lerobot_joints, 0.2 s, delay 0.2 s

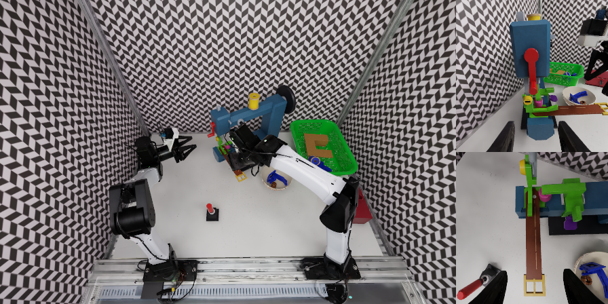R joints 48 111 114 -58 11 18, 358 37 241, 50 27 -82, 45 -89 -2, 65. L joints 12 99 58 44 75 2, 430 231 269, 45 -89 1, -89 -45 -5, 44. Camera -120 72 884, 63 1 -78, -1 -100 -2
{"right_j1.pos": 47.5, "right_j2.pos": 111.4, "right_j3.pos": 113.9, "right_j4.pos": -58.3, "right_j5.pos": 10.7, "right_j6.pos": 17.6, "right_grip.pos": 72, "left_j1.pos": 12.0, "left_j2.pos": 99.5, "left_j3.pos": 57.6, "left_j4.pos": 44.0, "left_j5.pos": 75.2, "left_j6.pos": 1.9, "left_grip.pos": 49}

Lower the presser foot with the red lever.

{"right_j1.pos": 47.5, "right_j2.pos": 112.0, "right_j3.pos": 114.4, "right_j4.pos": -58.5, "right_j5.pos": 10.6, "right_j6.pos": 17.5, "right_grip.pos": 72, "left_j1.pos": 12.0, "left_j2.pos": 99.5, "left_j3.pos": 57.6, "left_j4.pos": 44.0, "left_j5.pos": 75.2, "left_j6.pos": 1.9, "left_grip.pos": 50}
